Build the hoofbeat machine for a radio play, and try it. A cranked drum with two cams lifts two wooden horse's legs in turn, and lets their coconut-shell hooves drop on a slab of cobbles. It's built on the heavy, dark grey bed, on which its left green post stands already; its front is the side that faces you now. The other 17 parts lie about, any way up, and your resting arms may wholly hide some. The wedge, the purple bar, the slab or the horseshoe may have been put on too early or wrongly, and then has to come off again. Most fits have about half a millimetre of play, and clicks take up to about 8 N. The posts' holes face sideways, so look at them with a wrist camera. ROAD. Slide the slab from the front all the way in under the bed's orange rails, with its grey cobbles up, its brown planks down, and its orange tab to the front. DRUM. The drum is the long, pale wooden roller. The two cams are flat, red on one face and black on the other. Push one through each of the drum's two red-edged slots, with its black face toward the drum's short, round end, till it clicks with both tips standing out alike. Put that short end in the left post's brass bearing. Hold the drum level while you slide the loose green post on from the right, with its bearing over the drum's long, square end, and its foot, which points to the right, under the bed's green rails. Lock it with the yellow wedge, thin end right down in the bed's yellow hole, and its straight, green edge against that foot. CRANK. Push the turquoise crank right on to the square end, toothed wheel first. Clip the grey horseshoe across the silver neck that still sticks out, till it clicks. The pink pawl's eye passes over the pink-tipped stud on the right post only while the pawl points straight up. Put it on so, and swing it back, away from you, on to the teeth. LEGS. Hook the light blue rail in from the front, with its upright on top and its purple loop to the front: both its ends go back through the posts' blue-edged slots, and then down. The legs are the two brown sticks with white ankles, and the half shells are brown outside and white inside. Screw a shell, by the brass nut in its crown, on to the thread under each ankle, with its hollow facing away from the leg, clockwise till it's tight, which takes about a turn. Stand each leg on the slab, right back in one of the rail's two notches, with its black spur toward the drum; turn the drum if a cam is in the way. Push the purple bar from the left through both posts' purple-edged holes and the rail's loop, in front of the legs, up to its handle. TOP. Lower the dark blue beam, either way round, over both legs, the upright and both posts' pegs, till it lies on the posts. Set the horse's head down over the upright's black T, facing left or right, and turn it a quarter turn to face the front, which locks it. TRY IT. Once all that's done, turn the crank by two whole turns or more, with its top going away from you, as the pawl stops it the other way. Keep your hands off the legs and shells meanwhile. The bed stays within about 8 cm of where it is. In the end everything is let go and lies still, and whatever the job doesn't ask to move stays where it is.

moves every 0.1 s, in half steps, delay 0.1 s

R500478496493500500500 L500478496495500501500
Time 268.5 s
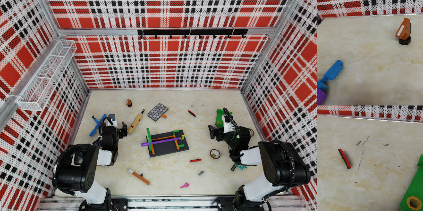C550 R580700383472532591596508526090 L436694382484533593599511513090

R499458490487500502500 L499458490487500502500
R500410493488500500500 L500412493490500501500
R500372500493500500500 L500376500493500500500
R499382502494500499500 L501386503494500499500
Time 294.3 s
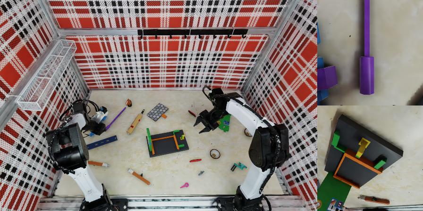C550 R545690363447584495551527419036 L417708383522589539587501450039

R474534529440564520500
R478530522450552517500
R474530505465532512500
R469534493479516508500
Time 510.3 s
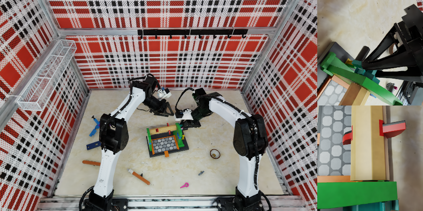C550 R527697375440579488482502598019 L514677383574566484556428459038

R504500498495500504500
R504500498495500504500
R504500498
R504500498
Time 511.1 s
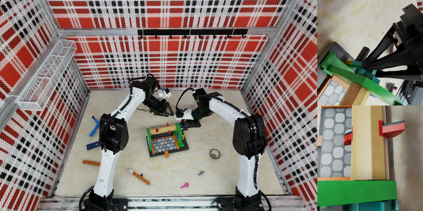C550 R527697375439578486482503598019 L514677383574566484556428459038

R502500501500500500514
R502500501500500500514
R502500501501502498509
R502496501
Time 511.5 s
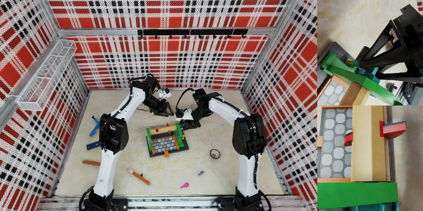C550 R527698375438577486482504598032 L514677383574566484556428459038

R503496499
R504496500
R520480498499500497500
R535462495498500496500
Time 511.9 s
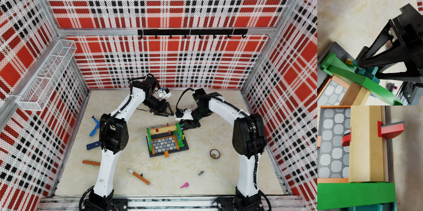C550 R527698375438577486482504598032 L514677383574566484556428459038

R539448500
R542444508503500499500
R530460501
R517480491
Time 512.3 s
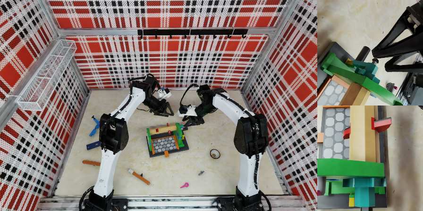C550 R531692377438577487483503599032 L514677383574566484556428459038

R507488488
R505486491
R504486493
R501486494
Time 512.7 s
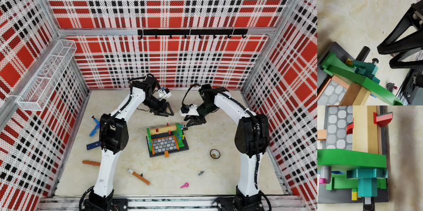C550 R533692377438577486483504598032 L514677383574566484556428459038

R502486497
R501488498
R502490501
R500492500
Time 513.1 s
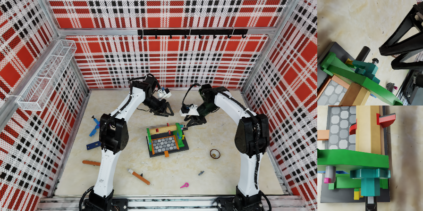C550 R533691376438577485482504598032 L514677383574566484556428459038

R500494500
hold
hold
hold
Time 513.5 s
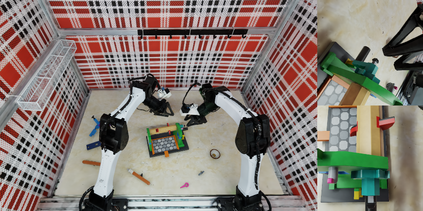C550 R533690376438577486482503598032 L514677383574566484556428459038

hold
R502504501
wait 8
R518490469489510491525
R534476439477518484525
R553468385455536467513
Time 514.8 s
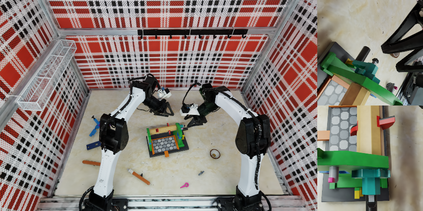C550 R534689375439578486484505599050 L514677383574566484556428459038

R565466350438552452500
R572484338428568437500
R571506340424578428500
R561530353427582423500
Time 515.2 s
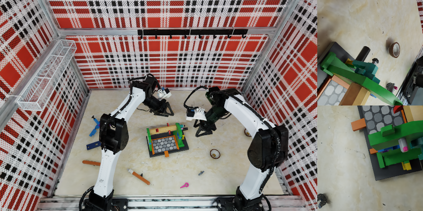C550 R545682352454586479516531594056 L514677383574566484556428459038

R555544363435586418500
R547558384447586416500
R539564398459584416500
R527566426472572426500
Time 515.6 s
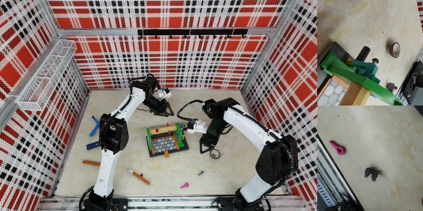C550 R551688333475591468556541572056 L514677383574566484556428459038

R518566450482560436500
R502572480492546451500
R493580496495536460500
R493582491493522473500
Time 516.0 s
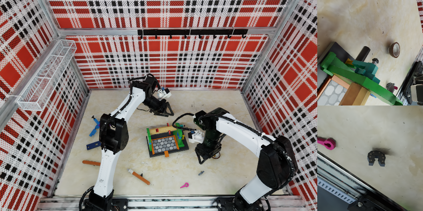C550 R553696324493593464582526551056 L514677383574566484556428459038

R499580481491510481500
R507556481493504489500
R504534489495502493500
R504522493495500493500
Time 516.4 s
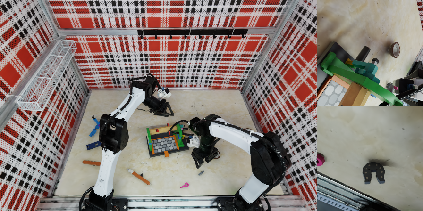C550 R552704322497593462587521545056 L514677383574566484556428459038

R505518491495500493500
R506518490493500491500
R507516488493498491500
R509514489492498493500
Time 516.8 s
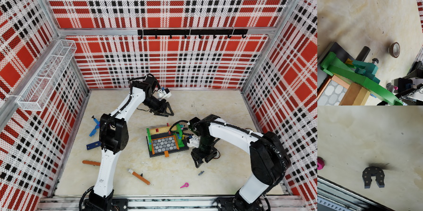C550 R552705322497593462587521545056 L514677383574566484556428459038

R507510492496500495500
R505504496
hold
hold
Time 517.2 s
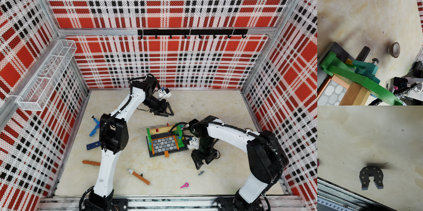C550 R553707321500592460588519544056 L514677383574566484556428459038

hold
R498518496
R496538495502500504500
R494552490
R493558489
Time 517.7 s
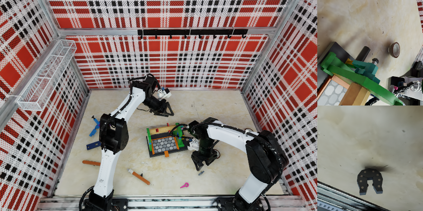C550 R554711319500592460588519544056 L514677383574566484556428459038

R488550493504500505500
R487540495504502505500
R490532494
R492528490501502503500
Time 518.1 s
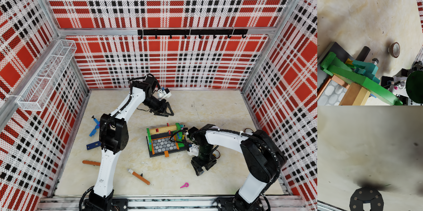C550 R554718317501592460587518545056 L514677383574566484556428459038

R492518493498500503492
R489508498500500504492
R490502501500502504495
R491500499
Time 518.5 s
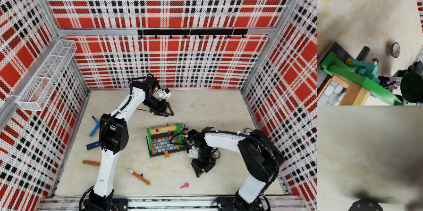C550 R554720316501592460588518545049 L514677383574566484556428459038

R492500498
R492498498
R495498497
R495498497
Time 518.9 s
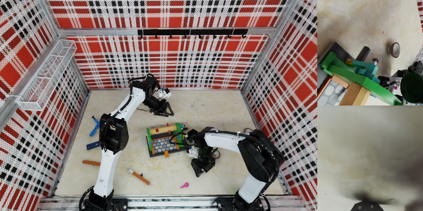C550 R553720316500592460588519544049 L514677383574566484556428459038

hold
hold
hold
hold
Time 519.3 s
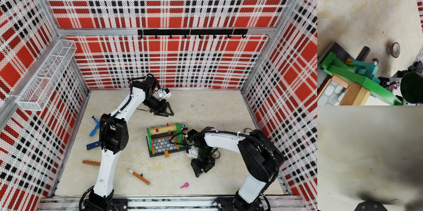C550 R553720316500592460588520544049 L514677383574566484556428459038

hold
R502500501500498500460
R502500501500498500460
R502500501500500500470
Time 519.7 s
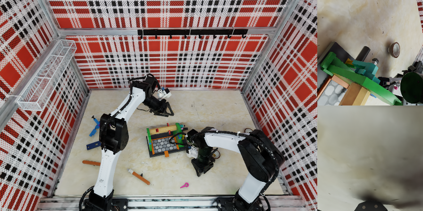C550 R553720316499592460588520544028 L514677383574566484556428459038

R502500501500500500471
R500500500500500500471
R500500500500500500471
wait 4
R504478498
R506454494498498499490
R509442501496496507490
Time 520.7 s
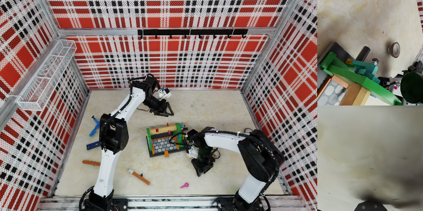C550 R553720315500591459588520544028 L514677383574566484556428459038

R512436512498492515490
R520438533499486537490
R534442545499480553490
R549440570513474577490
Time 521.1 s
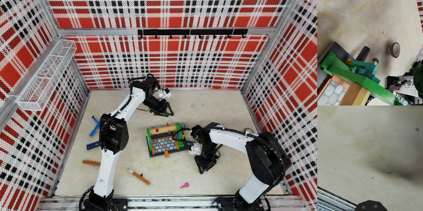C550 R556713318493590458585528545029 L514677383574566484556428459038

R558434587527466597490
R561440601550464601490
R560448607567464599490
R558472606583466588490
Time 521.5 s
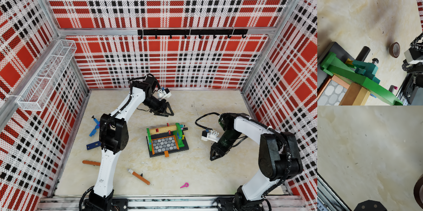C550 R568707333457585468566553553029 L514677383574566484556428459038

R559490609593470578490
R562506613607478563490
R566514622617486550490
R562518615614492534490
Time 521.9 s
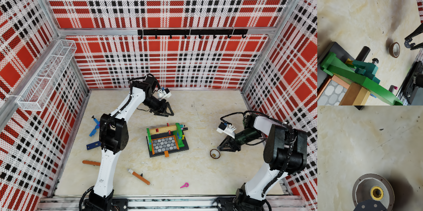C550 R579709349430571496543547577029 L514677383574566484556428459038

R557524601607496523490
R544524579587500514490
R537520563569502508490
R524526546547502507490
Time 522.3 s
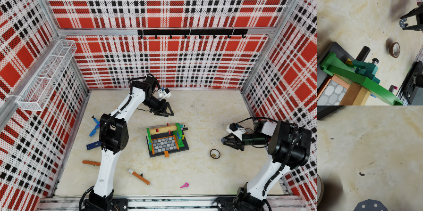C550 R588715364423558527539510591029 L514677383574566484556428459038

R515538530529504506490
R505538515515504506490
R500532504506502506490
R502514508506502506490
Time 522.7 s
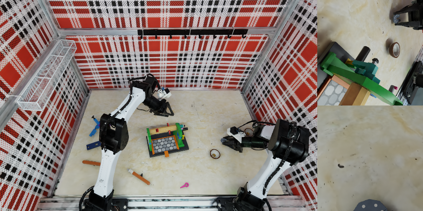C550 R589721366422555531540504592029 L514677383574566484556428459038

R502502508506502506490
R500496507506504506490
R501494505504504505490
R501494505504502505490
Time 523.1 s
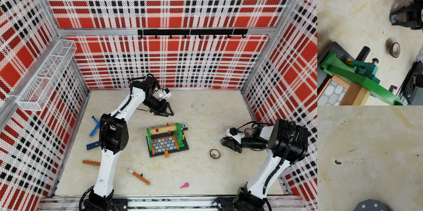C550 R589722366422554532540503592029 L514677383574566484556428459038

R502494504502502504490
R502494504
R502496504
R501496503
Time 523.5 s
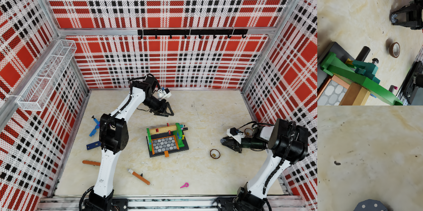C550 R589722366422553533540502592029 L514677383574566484556428459038

hold
hold
hold
hold
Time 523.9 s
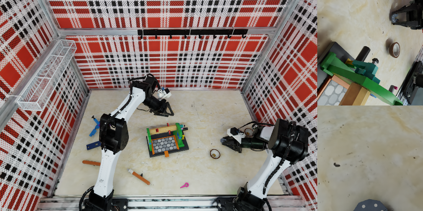C550 R589722367422552533540502591029 L514677383574566484556428459038

R502500501500500500524
R502500501500500500524
R502500501500500500521
R501500503
hold
